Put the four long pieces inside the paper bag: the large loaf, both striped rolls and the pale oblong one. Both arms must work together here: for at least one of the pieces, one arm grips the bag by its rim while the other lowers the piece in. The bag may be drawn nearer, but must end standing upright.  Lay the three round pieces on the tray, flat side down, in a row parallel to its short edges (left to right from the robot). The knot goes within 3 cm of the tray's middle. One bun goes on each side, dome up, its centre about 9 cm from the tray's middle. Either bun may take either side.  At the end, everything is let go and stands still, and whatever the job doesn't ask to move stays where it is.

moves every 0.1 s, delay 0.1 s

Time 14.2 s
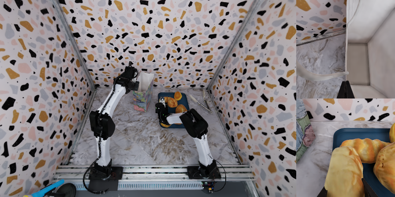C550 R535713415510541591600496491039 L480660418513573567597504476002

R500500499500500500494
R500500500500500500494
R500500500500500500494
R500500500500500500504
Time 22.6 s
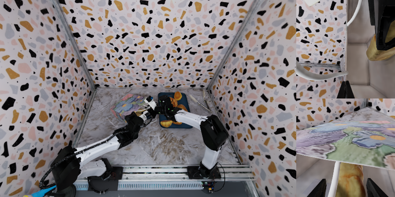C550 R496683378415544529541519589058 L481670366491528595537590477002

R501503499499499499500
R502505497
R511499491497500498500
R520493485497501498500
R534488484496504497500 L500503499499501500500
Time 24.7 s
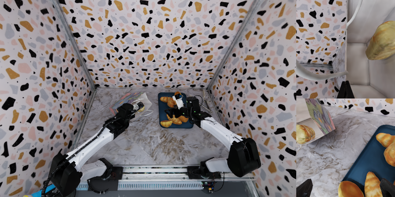C550 R546676379442554561581526553097 L471661374498543590551578464002

R551520495492521495500 L492498507490504491500
R546519495493519496500 L494499506490504492500
R548521495493521496500 L493499507490504491500
R548522494493522495500 L491498507490504490500
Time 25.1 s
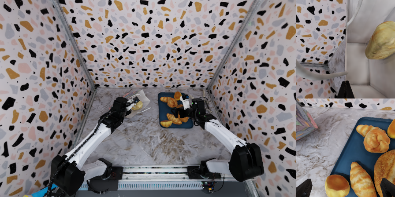C550 R558680379455558567589526537098 L466659378501549587557572459002

R542520494493519496500 L493499505490504491500
R544522495494520496500 L492499506490504491500
R546525497494521496500 L490499508489504490500
R538522496495517496500 L494500505491505492500
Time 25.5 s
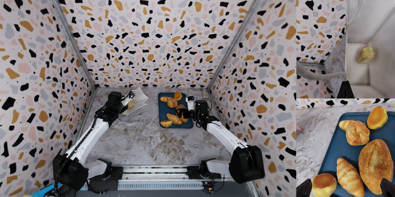C550 R569685379468563571595526520098 L461657382505554584563564455002

R533524499496516496500 L492501506491504491500
R528527501496513496500 L491501505491504491500
R524528501496512497500 L494502505491505492500
R520529500495509497500 L493501505492504492500
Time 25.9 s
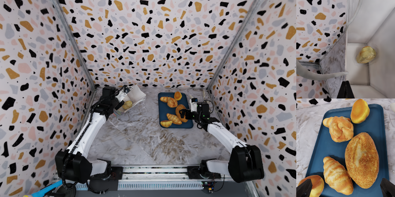C550 R575689380476566572596525509098 L457656386509558581567557452002

R514525498496507497500 L494501504493503494500
R512522498497505497500 L493501504493503494500
R511521497497505497500 L494500504494503495500
R511518496497504497500 L496501501495503496500
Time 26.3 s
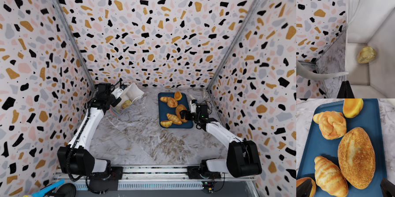C550 R577695381480568570597524504098 L453655389512561578570550450002

R511514496498504497500 L498500500496502497500
R510511495498504497500 L498500500497502497500
R510511495498504497500 L496499501497502498500
R510511494497504498500 L495499502497501497500
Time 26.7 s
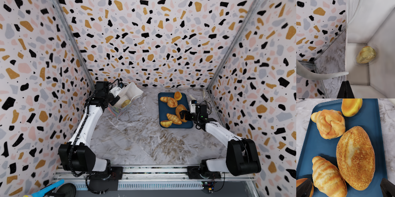C550 R577696381480568570597524504098 L451655391513563577572547449002

R509511494497503498500 L495498502498501498500
R508510495498503498500 L497499500
R506506497 L499499499
R503503498
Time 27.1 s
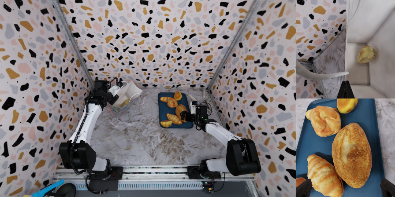C550 R579699380483570569597523501098 L450655392514563576573545449002

hold
hold
hold
hold
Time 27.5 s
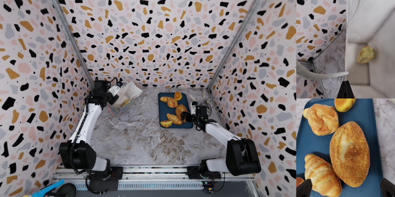C550 R579699380484570569598522500098 L450655392514564576573545449002

hold
hold
hold
hold
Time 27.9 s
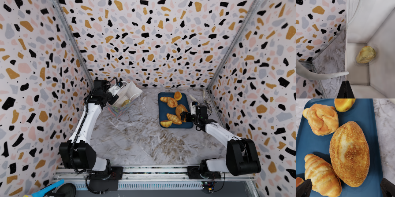C550 R579699380484570569598522500098 L450655391515564575573544447002

hold
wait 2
R499503510503501502500 L498495499505497505500
R498508519506503503500 L498491499509493509500
R497520521505503503500 L508493489513493514500
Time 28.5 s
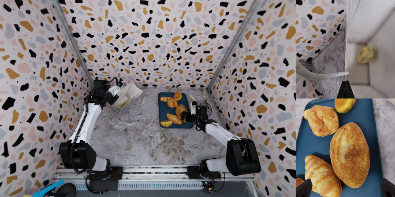C550 R579699381484569571597523500098 L450655391515564575572545447002

R496530519502503503500 L516494481517492517500
R496531515501502502500 L520497477518492518500
R496528514500501501500 L519498477519491518500
R497516511 L507496488515491513500
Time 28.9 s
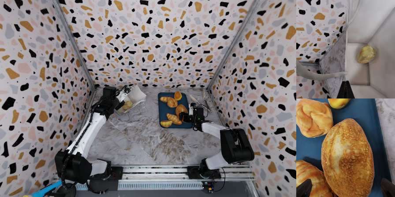C550 R579710385485569571597525497098 L460656384507557582564560453002

R497510509 L507497488516491512500
R498506508 L510498486517492512500
R498505506 L509497487515493510500
R498508503 L511498486516493509500
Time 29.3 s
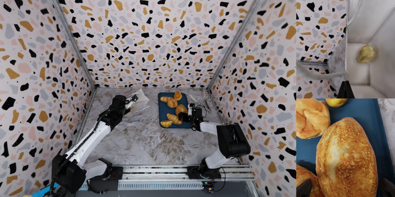C550 R579713387485568571597525497098 L467659378499549587556573460002

R498509502 L514499485517493509500
R499509501498500499500 L509498487516493508500
R499509500 L510500487514495507500
R499506500 L508500489512495505500
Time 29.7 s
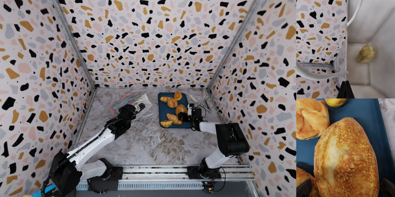C550 R579714388485568572597525496098 L474664372495540592546582467002

R499505500 L508503488511496505500
R498505500 L508503489510496504500
R498505500 L503500493509496502500
R498503501 L502501495507496501500
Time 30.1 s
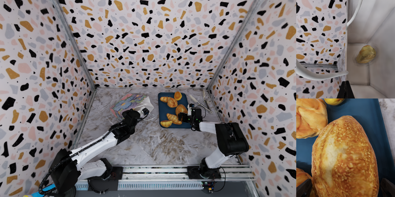C550 R579715387485569571597525496098 L478666368493535594540587471002

R498500501 L501501496506497501500
R499498502 L501503496506497501500
R499497502 L501504496505498501500
R499498502 L502504496504498501500
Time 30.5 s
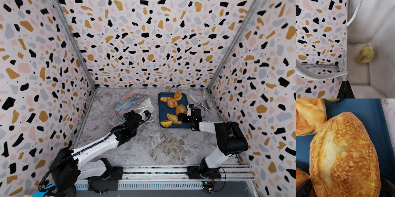C550 R579716387485570570597525496098 L480668367493532594538589473002

L502505496504498501500
L502506496503498501500
L501506496503498500500
R500499500500500500494 L500505497503498500500
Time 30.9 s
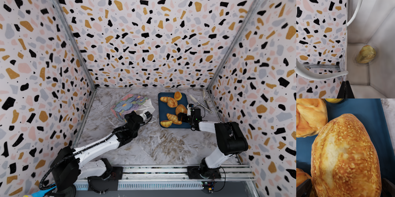C550 R579715388485569570597525496098 L481669366492531595536590474002

R500499500500500500494 L499504497
R500500500501500500488 L499504498
R500500500501500500488 L498503498
R500499500501500500488 L498503498
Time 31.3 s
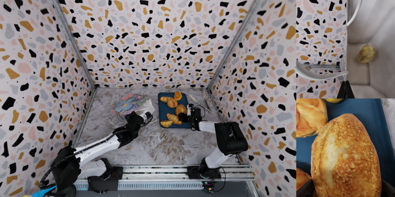C550 R579715388485570570597524496084 L481669366492530595536590475002

R500500500501500500488 L498502499
R500500500501500501488 L498502499
R500500500501500501488 L498501500
R500499500501500501488
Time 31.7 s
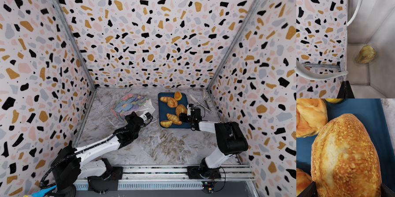C550 R579715388485570570597524496076 L481670366491528595536590476002

R500500500500500500494
R500500500500500500494
R500500499500500500494
R504495492496499499504
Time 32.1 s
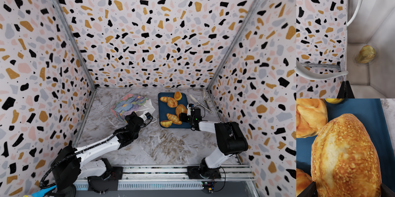C550 R579715388485569571597525496076 L481670366491528596537590477002

R507489485493499497500
R513477480493499496500
R517466477494498495500
R520461481497498495500
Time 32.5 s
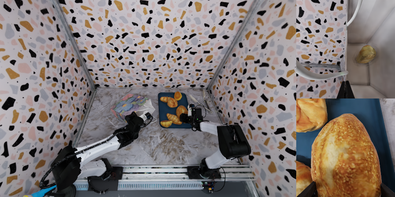C550 R581711383487573567597522495076 L481670366491528596537590477002

R513458482498495495500
R505458480498492495500
R500457477497490496500
R499468482498492497500
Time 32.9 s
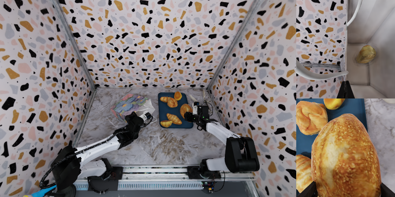C550 R584700379488573568598519497076 L481670366491528596537590477002

R492469482498489498500
R484470481497486498500
R479463481498484499500
R472458482499481499500
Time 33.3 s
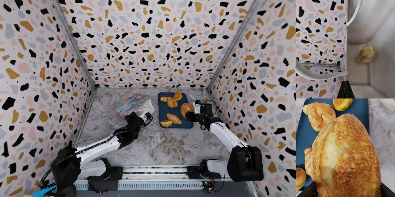C550 R583692375484574566599516505076 L481670366491528596537590477002

R465461480499479500500
R468472480497481500500
R466477479496480501500
R463477479495479501500
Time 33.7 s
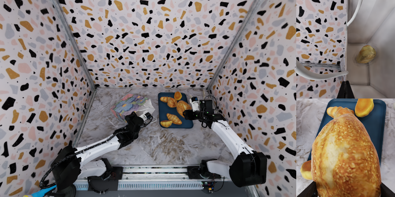C550 R574682373473574562596516522076 L481670366491528596537590477002

R467478482497482501500
R464480483496481502500
R462486482494480502500
R466488484494482501500
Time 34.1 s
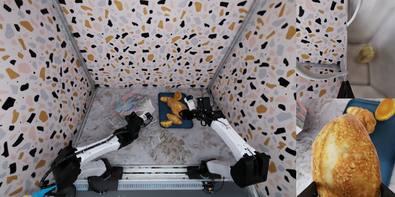C550 R562675369461574554590518539076 L481670366491528596537590477002

R463487484495481502500
R461487483495480502500
R464488484495482502500
R460489485495482503500
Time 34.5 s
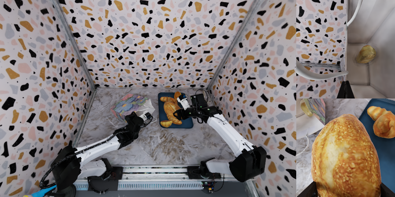C550 R552673367453575546583520552076 L481670366491528596537590477002

R459491485495482503500
R459491487495482503500
R458493489496483503500
R457495492496484503500
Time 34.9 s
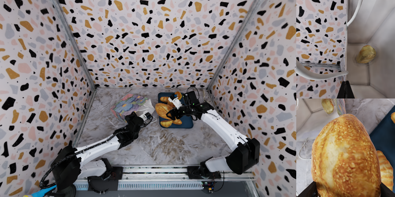C550 R539672365445576535573524564076 L481670366491528596537590477002

R455496493496484503500
R455501499497486503500
R457505503497489502500
R462506505498491502500
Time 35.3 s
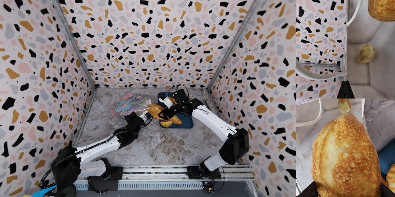C550 R525674366440576525564527572076 L481670366491528596537590477002

R466507510499494502500
R472505513500496503500
R476504513500497503500
R479502512500498503500
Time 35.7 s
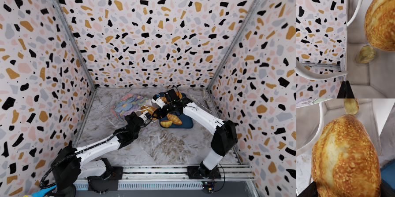C550 R516680369440577520560528575076 L481670366491528596537590477002

R482500509500498503500
R485499506500498503500
R487497505
R489496503
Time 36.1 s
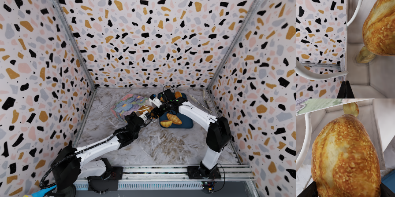C550 R512683372439577520560528575076 L481670366491528596537590477002

R490496502
R491497501
R491499502499498501500
R491500502
